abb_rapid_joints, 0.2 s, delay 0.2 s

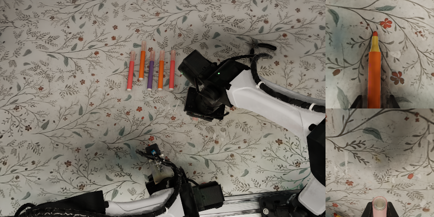R joints 37 108 74 -49 -7 56, 273 -65 54, 0 17 -99, -30 -94 -16, 14. L joints -82 106 56 -46 -31 -102, 123 48 18, 49 16 -85, 32 -95 1, 33. Camera 50 46 849, 30 -2 -96, -9 -100 -1
T_ROB_R: MoveAbsJ [37.2,108.2,73.7,-49.0,-6.9,55.9], vmax, fine, tool0;
T_ROB_R: g_MoveTo 13.8;
T_ROB_L: MoveAbsJ [-81.8,105.6,55.6,-45.9,-30.9,-102.1], vmax, fine, tool0;
T_ROB_L: g_MoveTo 33.4;

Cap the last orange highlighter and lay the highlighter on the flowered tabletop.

T_ROB_R: MoveAbsJ [30.9,96.4,44.3,2.8,-16.6,73.8], vmax, fine, tool0;
T_ROB_R: g_MoveTo 0.0;
T_ROB_L: MoveAbsJ [-81.7,105.5,55.0,-45.4,-31.2,-101.4], vmax, fine, tool0;
T_ROB_L: g_MoveTo 34.6;
